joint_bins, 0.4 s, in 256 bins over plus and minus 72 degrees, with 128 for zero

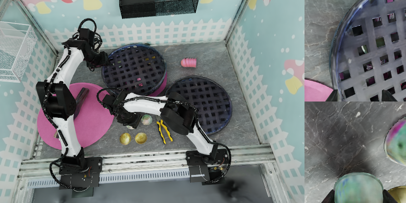R joints 63 123 96 -63 -1 87, 188 59 35, -1 -1 -100, -43 -90 2, 57. L joints -11 122 115 -60 10 -11, 491 187 148, 34 -24 -91, -5 -97 24, 53. Camera -139 -50 899, 46 -1 -89, -6 -100 -2

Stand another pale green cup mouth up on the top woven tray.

123 87 85 188 131 102 123 136 113 104 123 178 112 194
